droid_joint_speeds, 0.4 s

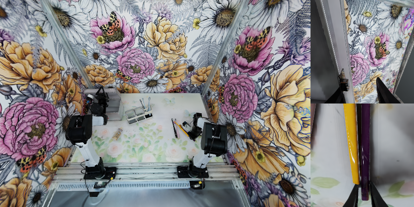R joints -12 95 48 -44 -1 -48, 244 -355 13, -1 1 -100, 58 -81 -1, 23. L joints 4 110 52 81 0 -90, 511 336 296, 92 6 39, -39 -2 92, 51. Camera -149 -51 902, 65 -1 -76, -1 -100 0

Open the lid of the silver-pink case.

[0.00, 0.00, 0.00, 0.00, 0.00, 0.00, 0.75, 0.00, 0.11, -0.02, 0.11, 0.00, 0.00, 0.59]
